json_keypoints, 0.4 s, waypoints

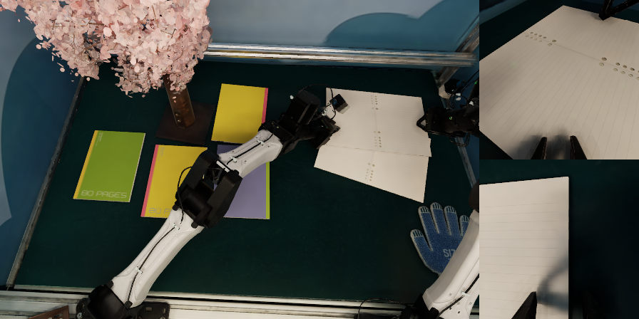R 546 -473 18, 49 11 -87, -7 -98 -16, 40. L 524 -198 17, 40 -80 -45, -89 -45 0, 20. Camera 5 54 781, 46 2 -89, 5 -100 1
{"right": {"points": [487.4, -485.5, 121.5, 548.5, -443.1, 22.6, 544.0, -502.5, 12.8]}, "left": {"points": [476.3, -102.1, 70.3, 506.4, -207.0, 16.6, 542.1, -189.2, 16.5]}}

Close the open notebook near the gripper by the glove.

{"right": {"points": [484.2, -460.6, 104.7, 537.3, -414.9, 2.8, 533.2, -473.6, -8.1]}, "left": {"points": [471.6, -99.6, 49.6, 496.6, -202.3, -10.6, 532.9, -184.5, -12.3]}}
